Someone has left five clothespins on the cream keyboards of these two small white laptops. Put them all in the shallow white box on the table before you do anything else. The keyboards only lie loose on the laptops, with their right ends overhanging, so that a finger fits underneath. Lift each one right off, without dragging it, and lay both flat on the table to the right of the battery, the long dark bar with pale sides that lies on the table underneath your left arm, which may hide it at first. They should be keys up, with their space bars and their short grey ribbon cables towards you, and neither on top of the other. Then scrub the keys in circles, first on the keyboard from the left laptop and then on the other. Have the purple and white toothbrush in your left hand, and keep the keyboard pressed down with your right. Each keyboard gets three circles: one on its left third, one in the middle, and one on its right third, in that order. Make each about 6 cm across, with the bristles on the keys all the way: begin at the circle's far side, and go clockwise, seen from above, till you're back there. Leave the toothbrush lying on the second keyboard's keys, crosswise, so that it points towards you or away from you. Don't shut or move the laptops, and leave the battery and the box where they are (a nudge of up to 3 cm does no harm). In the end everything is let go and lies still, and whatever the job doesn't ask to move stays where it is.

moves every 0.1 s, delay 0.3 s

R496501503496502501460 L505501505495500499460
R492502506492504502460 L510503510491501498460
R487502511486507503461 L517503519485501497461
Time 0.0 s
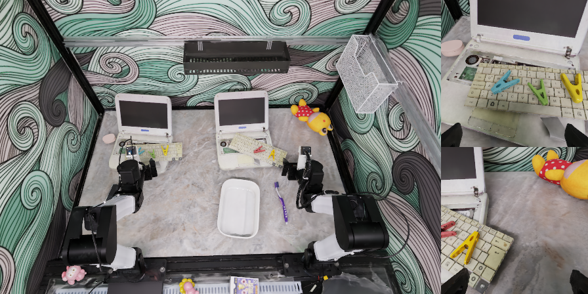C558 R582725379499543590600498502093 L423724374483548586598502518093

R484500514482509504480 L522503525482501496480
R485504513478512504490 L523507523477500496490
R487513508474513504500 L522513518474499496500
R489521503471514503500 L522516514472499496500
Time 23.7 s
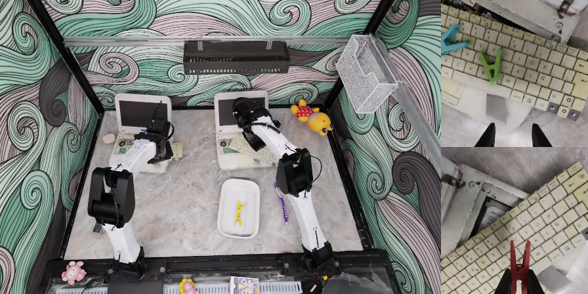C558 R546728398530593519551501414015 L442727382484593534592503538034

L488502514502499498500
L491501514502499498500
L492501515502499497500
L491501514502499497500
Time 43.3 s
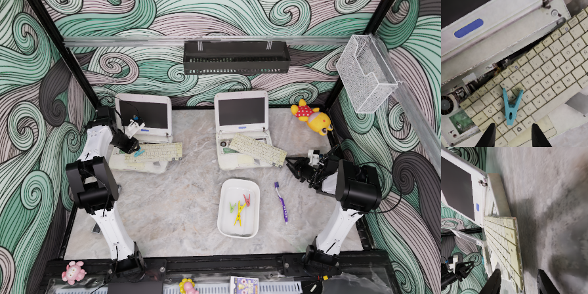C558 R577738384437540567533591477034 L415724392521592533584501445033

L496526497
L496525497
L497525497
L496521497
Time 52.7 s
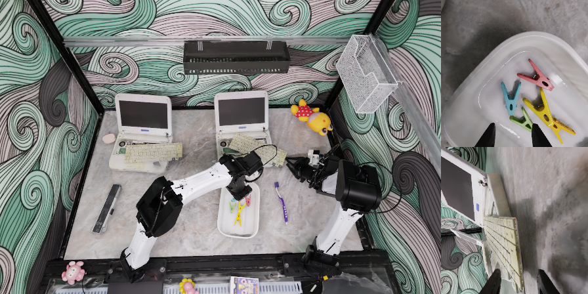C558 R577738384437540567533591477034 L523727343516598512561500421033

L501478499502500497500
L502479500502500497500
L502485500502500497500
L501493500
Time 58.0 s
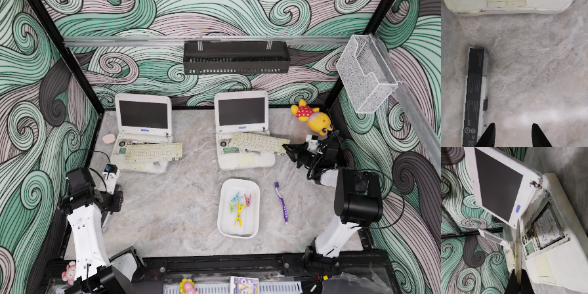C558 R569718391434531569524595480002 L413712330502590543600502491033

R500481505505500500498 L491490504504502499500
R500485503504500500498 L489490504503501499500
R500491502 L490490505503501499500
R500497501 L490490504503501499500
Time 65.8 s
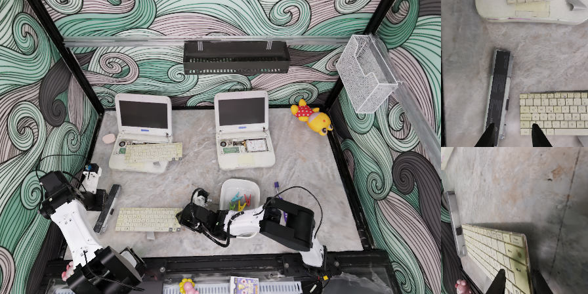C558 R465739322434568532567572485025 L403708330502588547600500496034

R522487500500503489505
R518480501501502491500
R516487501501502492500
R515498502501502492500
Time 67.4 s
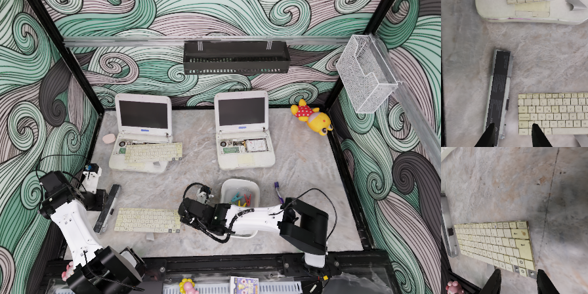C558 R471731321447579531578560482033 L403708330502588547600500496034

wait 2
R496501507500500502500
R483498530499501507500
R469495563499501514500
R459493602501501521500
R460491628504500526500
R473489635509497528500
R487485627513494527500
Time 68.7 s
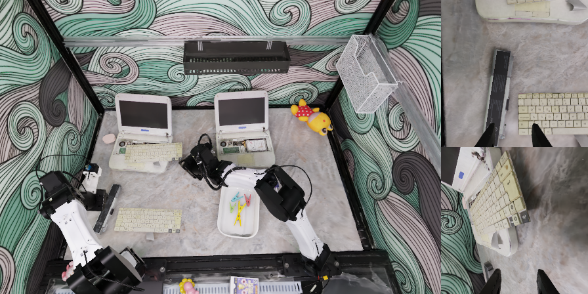C558 R466730379431558543555581479033 L402708330502588547600500496034

R479492493504491506500
R483495495503493505500
R487497497502495504500
R488498499502496503500
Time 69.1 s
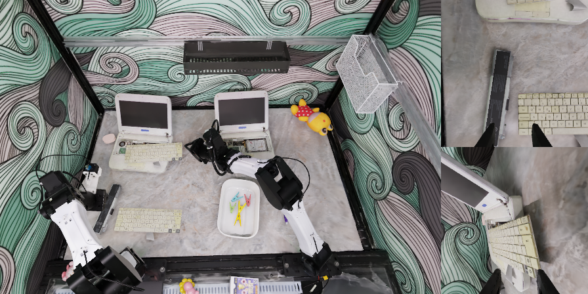C558 R468728393425548545548587487033 L402708330502588547600500496034

R491500499501497503500
R493502498
R497503498
hold
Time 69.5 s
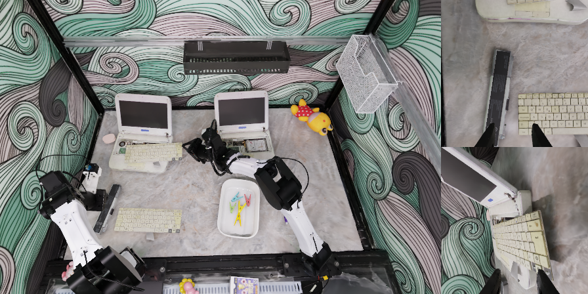C558 R466726393422545543545589491033 L402708330502588547600500496034

hold
hold
hold
hold
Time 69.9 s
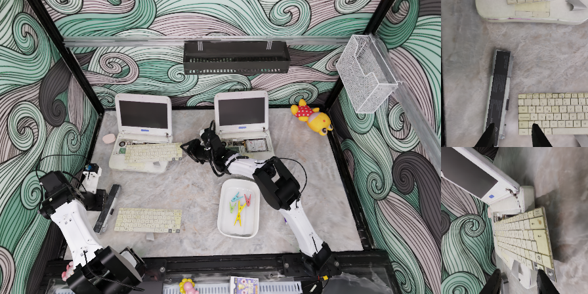C558 R464727392420544542545589492033 L402708330502588547600500496034

R501512501
R501523500
R501533500
R502540499
R503538497498501498500
R503533496497501497500
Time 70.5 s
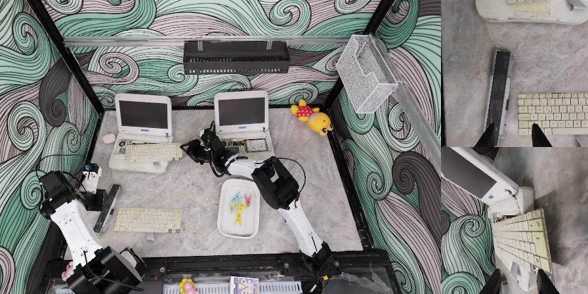C558 R464729392420543542544590492033 L402708330502588547600500496034

R499524498497501497500
R494517501497501497500
R488512505498501498500
R485512507497501497500
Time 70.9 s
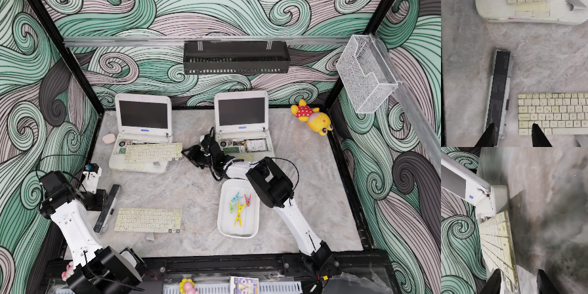C558 R464740392421544542545589491033 L402708330502588547600500496034

R485510508497502497500
R486508509497502497500
R492504506497502498500
R498500504498502498500
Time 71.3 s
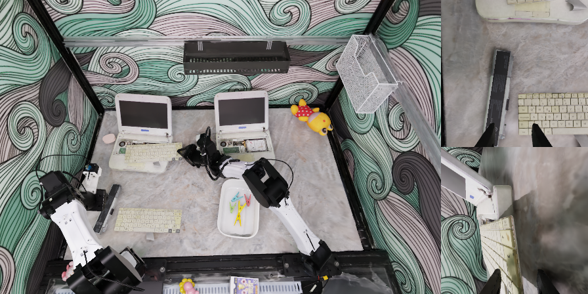C558 R458740395419542541544590493033 L402708330502588547600500496034

R503501499498502498487
R504500496497503498487
R506501497498502498484
R507502497498502498490
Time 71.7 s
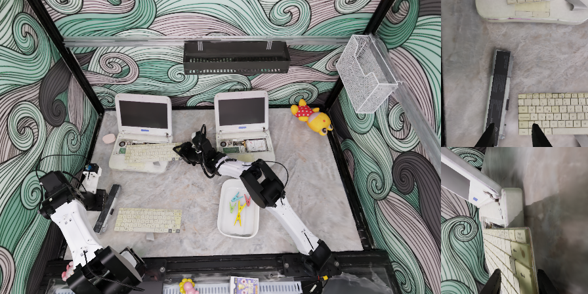C558 R454739396419542541543590493031 L402708330502588547600500496034

R508499498498502499494
R509501497497502499500
R510496498497502500495
R510491499497502500495
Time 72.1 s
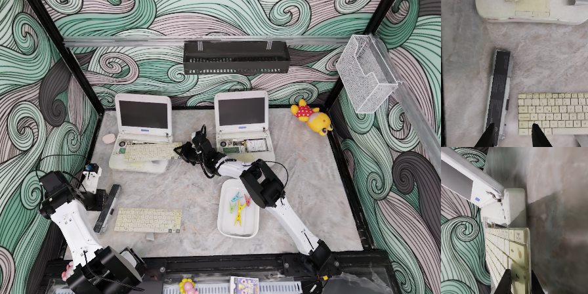C558 R454739397419541542542591494015 L402708330502588547600500496034

R509484499497502501504
R508478498498502502500
R507472498499501503490
R506471498499501504495
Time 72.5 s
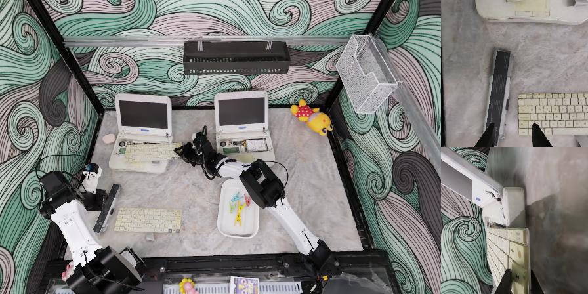C558 R454739396418539542540592493014 L402708330502588547600500496034

R505476496498501503500
R506490493495501500500
R502481494497501502500
R499470495499500504500
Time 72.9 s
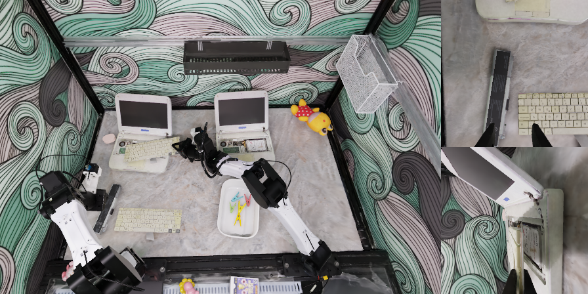C558 R453728396415530543531595497005 L402708330502588547600500496034

R501473499500501503494
R503477502501501502494
R504472502
R506473501
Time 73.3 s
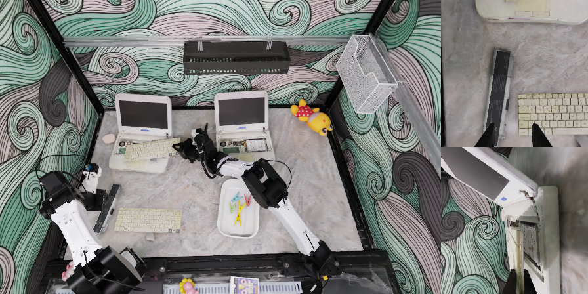C558 R453728396415529543530595494005 L402708330502588547600500496034

R506464501
R506456501
R505459501
R505462501
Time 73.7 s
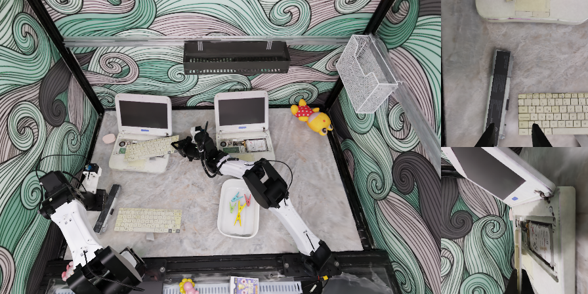C558 R453724396414527543528596495002 L402708330502588547600500496034

R504465502503501501498
R504466503503501502498
R504466503503501502498
R504466503503501502498
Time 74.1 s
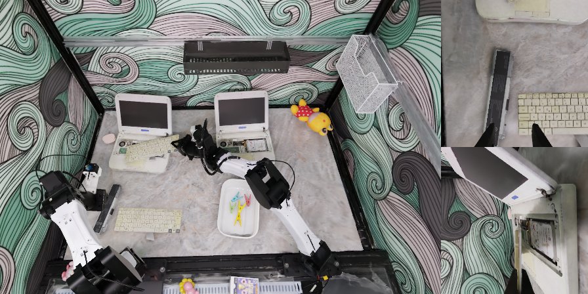C558 R453722396415531542531595492002 L402708330502588547600500496034

R503467502504501502498
R501471502504501503498
R500479502504500503498
R500491502502500502498
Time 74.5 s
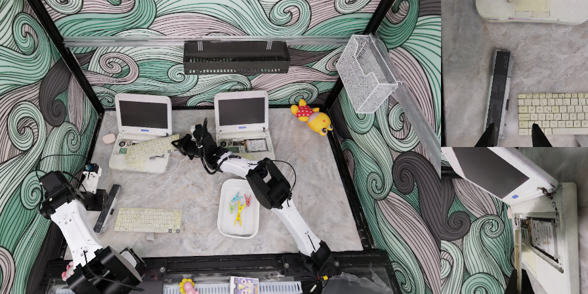C558 R453720395415532542532594491002 L402708330502588547600500496034

hold
R500502502
R500502502
R500502502
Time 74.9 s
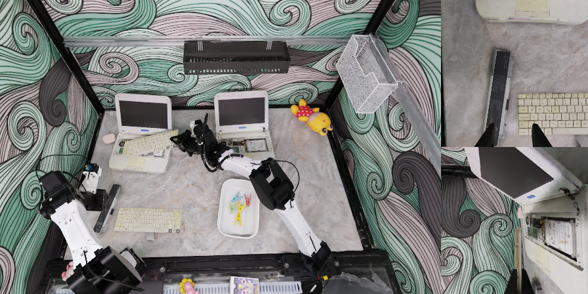C558 R453713395414529542530595494002 L402708330502588547600500496034

R500502502
R500503501
R500504501
R500505501
R500505501
R500506500
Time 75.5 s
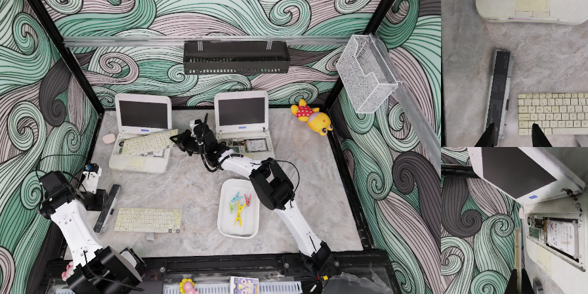C558 R453712395414528543529596495002 L402708330502588547600500496034

R500506500
R500507500
R500507500
R504503488499501499498
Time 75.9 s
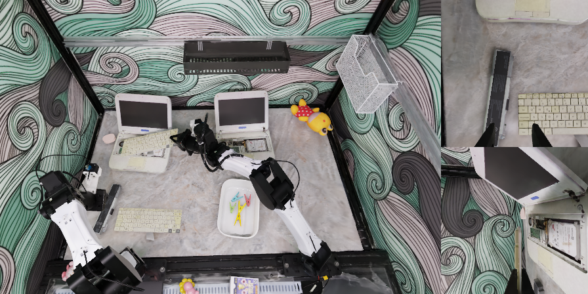C558 R453712396414527543528596495002 L402708330502588547600500496034

R509500477499502499498
R513498465499503499498
R515483460500504501498
R510465457503503504498
R509459456505503505498
R510466457504503505498
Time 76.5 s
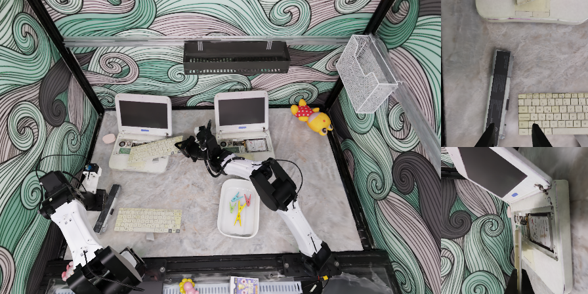C558 R458720391417534544533594490002 L402708330502588547600500496034

R513476459503504504498
R515486460502505503498
R516492460501505503498
R515497462501505503498
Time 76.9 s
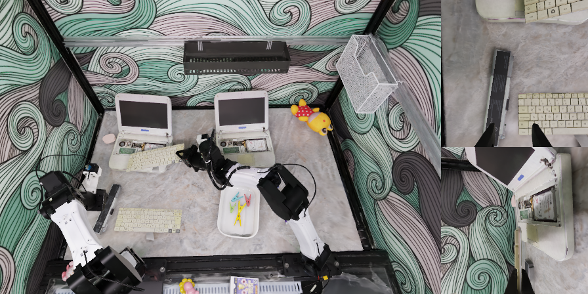C558 R461714377417532546532595492002 L402708330502588547600500496034

R514500464502505504498
R513506469502505504498
R512511472502505504498
R512516479501505504498
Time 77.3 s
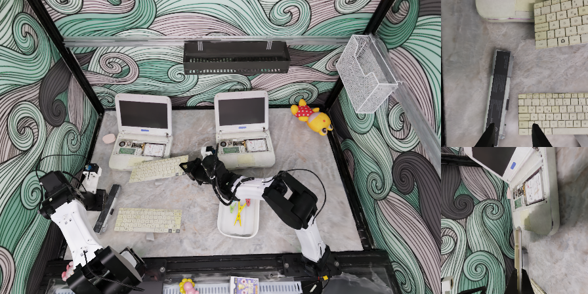C558 R466717365418533548532594491002 L402708330502588547600500496034

R512521485501505503498
R509525491500504503498
R507532494499503501498
R505528496498502496514
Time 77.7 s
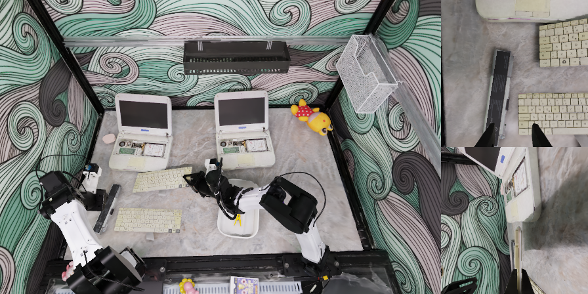C558 R469723357419531550531595491002 L402708330502588547600500496034

R505518497498501492506
R505518496497501487500
R506524495495501483500
R508528494494501480500
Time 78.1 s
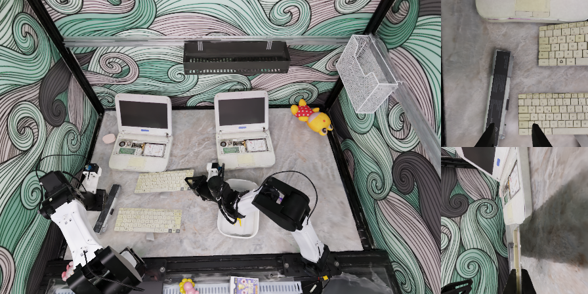C558 R470728357420529552529595491008 L402708330502588547600500496034

R509532492493500478500
R511537491492500477508
R514545489491500474507
R515546488491500474507
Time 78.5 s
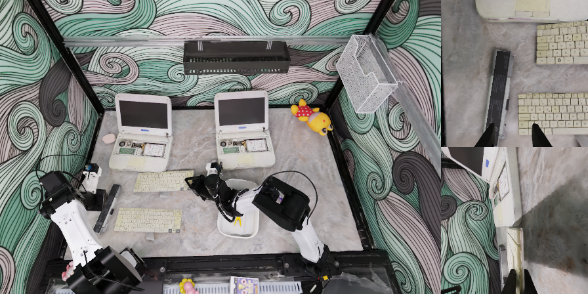C558 R469731358423537552537592489006 L402708330502588547600500496034

R513541489492500477500
R510532489494500482511
R509526489495500485510
R513521487495500484505
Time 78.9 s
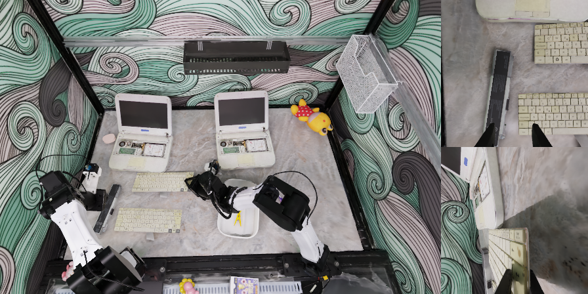C558 R470736358430550550550585485015 L402708330502588547600500496034

R515515486495500483500
R520513483494500479500
R522509480493500477500
R523503480493500478500
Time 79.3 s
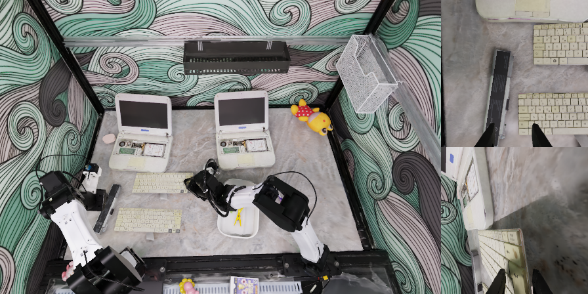C558 R470738358433556549556581483025 L402708330502588547600500496034

R523499481494499479500
R521491483495499484509
R518484485496499488509
R516478486497500490505
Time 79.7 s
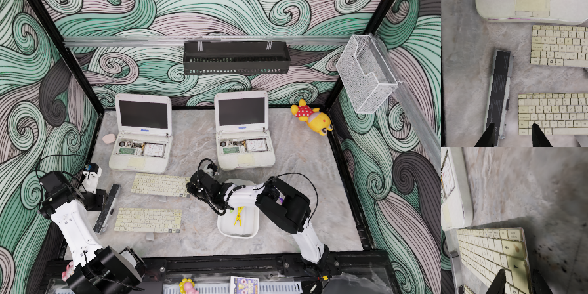C558 R473741355444569545568570478025 L402708330502588547600500496034

R514473488497500492500
R513481488498500492500
R514492488498500492500
R514503488497500492500
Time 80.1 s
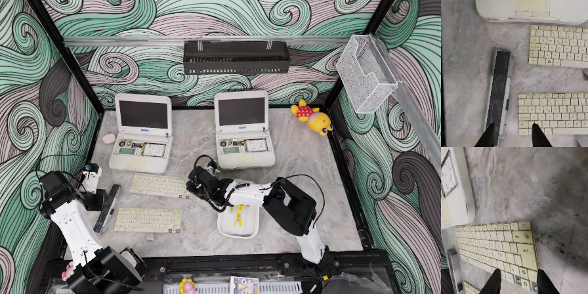C558 R474735354448573543572565477033 L402708330502588547600500496034

R514507488497500492500
R513505489498500493500
R512504489498499493500
R511503491499500494500
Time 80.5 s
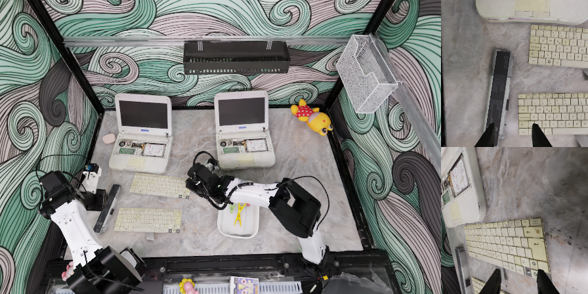C558 R474730353448574543573565477034 L402708330502588547600500496034

R509502493499500495500
R507503496499500497500
R506505498
R504506499
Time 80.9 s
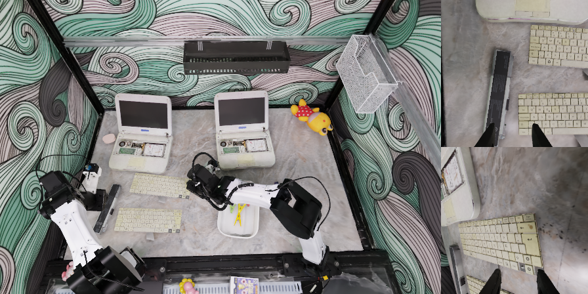C558 R476730352451576542575562476034 L402708330502588547600500496034

R503504499
hold
hold
hold
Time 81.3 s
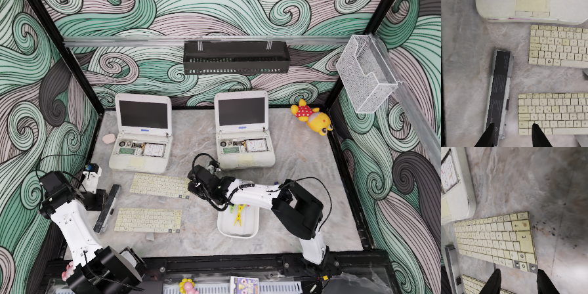C558 R477731351452577542576560476034 L402708330502588547600500496034

hold
R509491501500498498500
R518482500499496496500
R526473497498493495500
R531470497497492494500
R534474495496491492500
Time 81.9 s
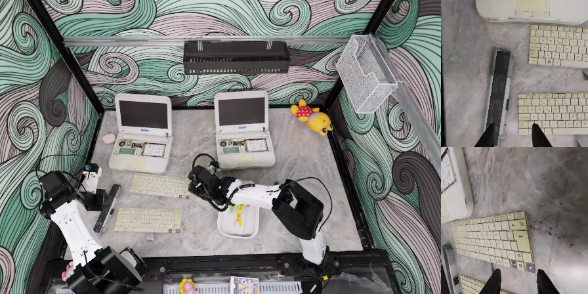C558 R478730350453578541578559477034 L402708330502588547600500496034

R534481492494490490500
R536485490493489489500
R536484491493488489500
R537482492494488490500
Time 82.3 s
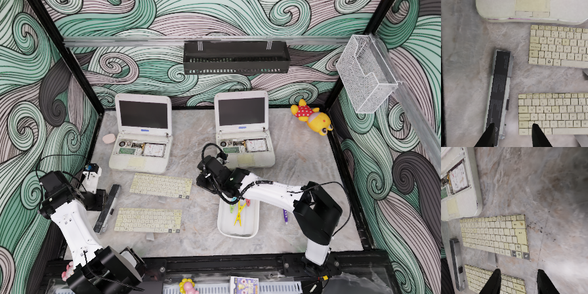C558 R487719351454580539581556482034 L402708330502588547600500496034

R537482493495487491500
R538486492494487491500
R539490492494486490500
R540494492494486490500
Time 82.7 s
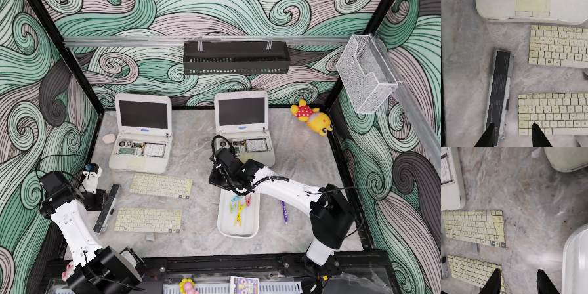C558 R500714350460586531588545487034 L402708330502588547600500496034

R540496491494485490500
R540497491494485490500
R541500490493485490500
R541502490493486490500
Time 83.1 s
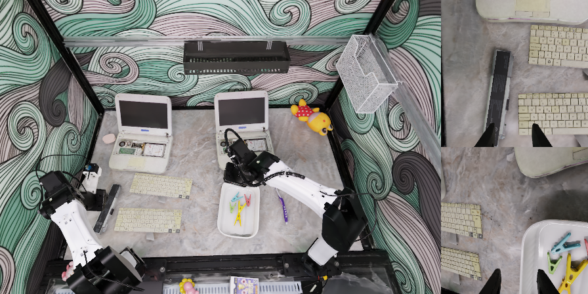C558 R514712350467591524593536494034 L402708330502588547600500496034

R541504490493486491500
R541507489493486491500
R541511488493486491500
R541516487492486490500
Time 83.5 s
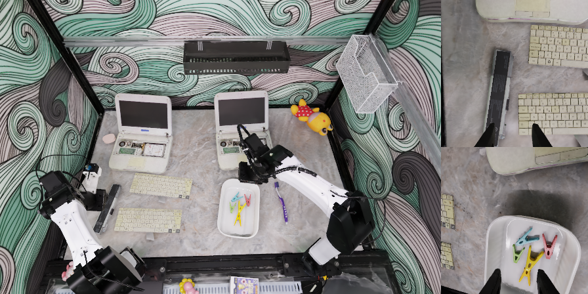C558 R528711349474595518597525504034 L402708330502588547600500496034

R540519488492486490500
R538522489492487491500
R537524490493487491500
R535527491494488492500
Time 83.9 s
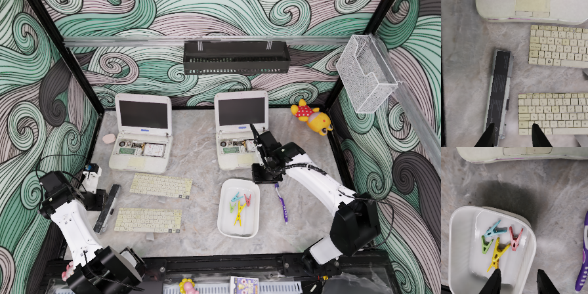C558 R539713349481597513598518512034 L402708330502588547600500496034

R532529493495489492500
R521521495496492495500
R517519499498493496500
R515519501498493497500
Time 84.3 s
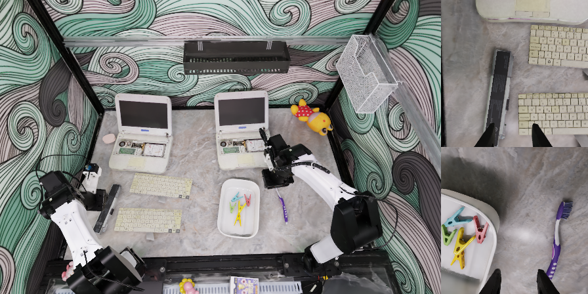C558 R553721346490599504597509523034 L402708330502588547600500496034

R517522499497494496500
R513517498496496497500
R510516498496497497500
R509516498496497498500
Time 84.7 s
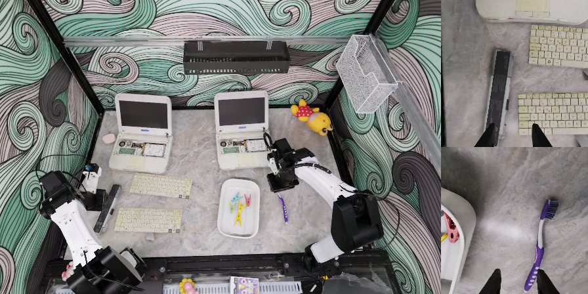C558 R559726346494600504595505530034 L402708330502588547600500496034

R509518497495498498500
R509518496495498498500
R508517497495498498500
R507516496495498498500
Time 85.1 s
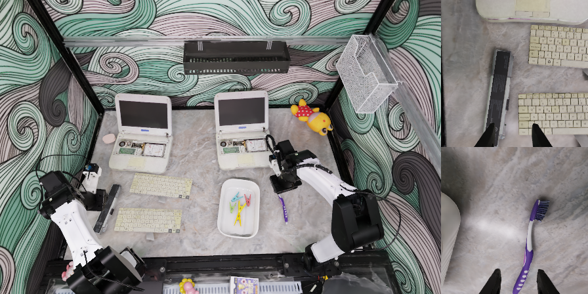C558 R563729346496600504594502533034 L402708330502588547600500496034

R507516496494499498500
R506515496494499498500
R504513496494500499500
R503511495495500499500
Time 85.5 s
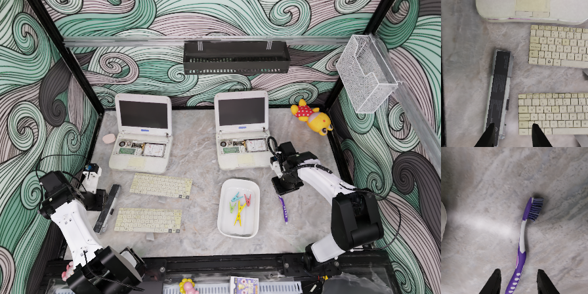C558 R565731346498600504593501536034 L402708330502588547600500496034

R502510495495501499500
R502510494494501500500
R501509494494501500500
R501508495495501500500
